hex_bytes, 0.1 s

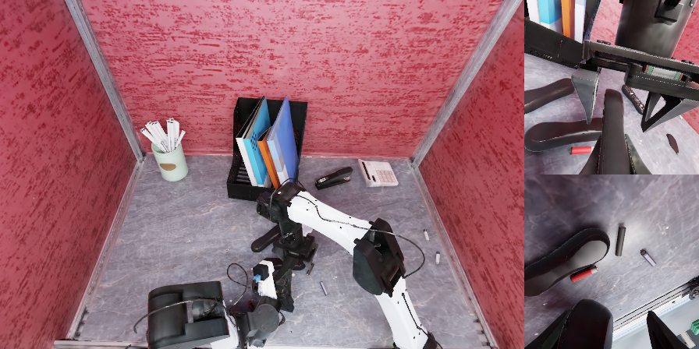R 114 812 356, 19 95 -27, 86 -29 -42, 73. L 78 801 315, 46 13 88, 80 -48 -35, 20. Camera 910, 1 76 65, 100 -1 0

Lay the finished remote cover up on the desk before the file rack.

8037ED80088280D8033BA7FF8177FB7D67F85A6FFF
